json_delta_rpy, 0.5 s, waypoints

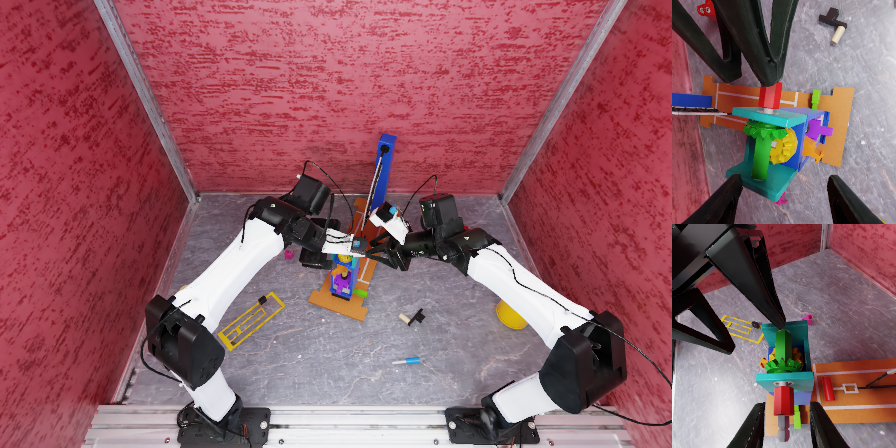R 329 -35 249, 26 80 -54, 92 -38 -12, 30. L 324 57 246, 25 -47 -84, -90 21 -39, 61. Camera -127 61 893, 64 -1 -77, 0 -100 1

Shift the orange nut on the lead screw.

{"right": {"position": {"x": 11.9, "y": -59.0, "z": -26.2}, "rotation": {"roll": -2.9, "pitch": 0.8, "yaw": -13.5}, "grip": 0.99}, "left": {"position": {"x": -0.1, "y": 6.1, "z": 10.5}, "rotation": {"roll": -9.6, "pitch": 1.5, "yaw": 16.9}, "grip": 0.70}}
